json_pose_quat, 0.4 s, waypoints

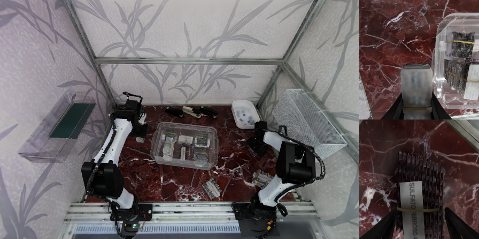R 332 -404 25, 18 -23 -96, -79 -61 0, 76. L 343 274 187, 30 -4 -95, -14 -99 0, 36. Camera -120 76 883, 63 -1 -77, -1 -100 1
{"right": {"position": [0.332, -0.404, 0.025], "rotation": [0.064, 0.887, -0.438, 0.132], "gripper": 0.076}, "left": {"position": [0.343, 0.274, 0.187], "rotation": [0.010, 0.986, -0.069, 0.151], "gripper": 0.036}}

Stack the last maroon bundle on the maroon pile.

{"right": {"position": [0.332, -0.405, 0.025], "rotation": [0.066, 0.886, -0.438, 0.133], "gripper": 0.072}, "left": {"gripper": 0.023}}
